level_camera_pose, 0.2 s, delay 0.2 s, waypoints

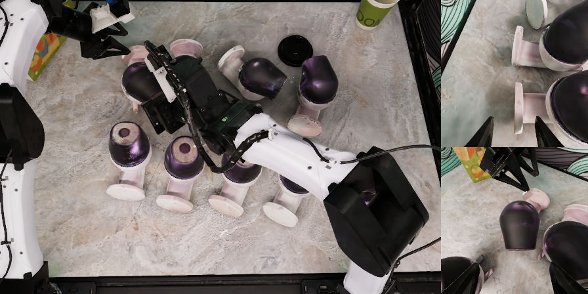R -99 693 381, -57 61 55, 74 9 66, 80. L -200 729 538, 68 71 18, 19 7 -98, 47. Camera 828, 2 93 37, 100 -2 0
R475673345443561555574509566080 L450682384568571518519507402047

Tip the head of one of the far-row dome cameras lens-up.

R475673345444561555574508566079 L454688385568571518520506402048
